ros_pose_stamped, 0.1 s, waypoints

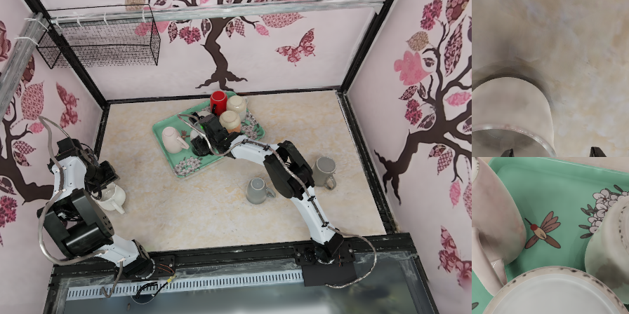R 466 107 80, 57 52 -64, 67 -75 -1, 74. L 289 430 102, 20 -4 -98, 51 -85 14, 45. Camera -130 -11 956, 49 -2 -87, -7 -100 -2
right_pose: {position: {x: 0.4662, y: 0.1074, z: 0.0801}, orientation: {x: -0.846, y: -0.320, z: -0.397, w: 0.156}}
right_gripper: {position: 0.0736}
left_pose: {position: {x: 0.2886, y: 0.4298, z: 0.1025}, orientation: {x: 0.957, y: 0.270, z: 0.093, w: 0.048}}
left_gripper: {position: 0.0454}

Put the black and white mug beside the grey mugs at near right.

right_pose: {position: {x: 0.4580, y: 0.0977, z: 0.1012}, orientation: {x: -0.846, y: -0.318, z: -0.400, w: 0.149}}
right_gripper: {position: 0.0329}
left_pose: {position: {x: 0.2764, y: 0.4096, z: 0.1361}, orientation: {x: 0.971, y: 0.206, z: 0.109, w: 0.058}}
left_gripper: {position: 0.0460}
